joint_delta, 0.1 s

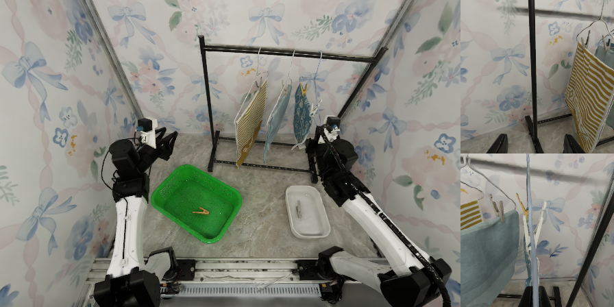R joints 20 64 63 2 28 -6, 382 -253 414, 99 -14 0, -14 -99 10, 3. L joints 14 62 62 0 39 -1, 361 286 413, 90 -43 -1, -43 -90 1, 43. Camera -119 76 893, 63 -1 -78, 0 -100 1

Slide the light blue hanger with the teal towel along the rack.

R593567534546712497497 L500500500500500500501
